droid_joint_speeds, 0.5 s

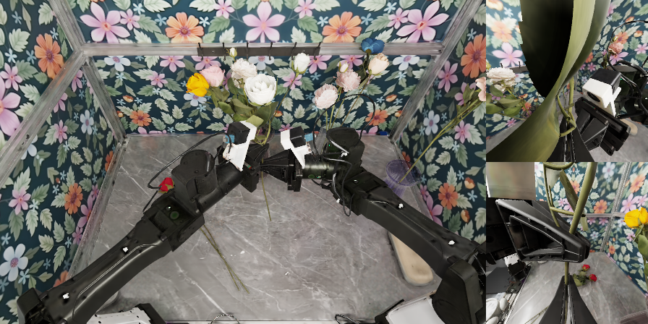R joints 29 86 71 11 -57 -3, 300 19 360, 7 100 -5, 100 -7 0, 4. L joints -42 69 67 3 3 -1, 302 20 420, 70 -71 1, -71 -70 1, 4. Camera -119 61 886, 63 0 -77, 0 -100 0

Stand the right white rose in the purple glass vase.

[-0.01, 0.00, 0.01, -0.01, 0.00, 0.00, 1.00, 0.00, -0.02, -0.01, -0.01, 0.01, 0.00, 0.68]
